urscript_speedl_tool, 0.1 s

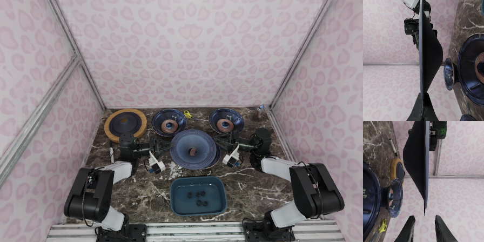R 157 669 448, -97 1 23, -1 -100 1, 25. L -41 672 417, 99 -1 16, 1 100 -1, 2. Camera 906, 0 77 64, 100 0 0

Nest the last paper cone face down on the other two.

speedl(in_tool([-0.106, 0.007, -0.113, -0.04, -0.51, 0.00]), a=5) # right
rq_move(163) # right
speedl(in_tool([-0.073, 0.001, -0.066, -0.05, -0.50, -0.03]), a=5) # left
rq_move(253) # left
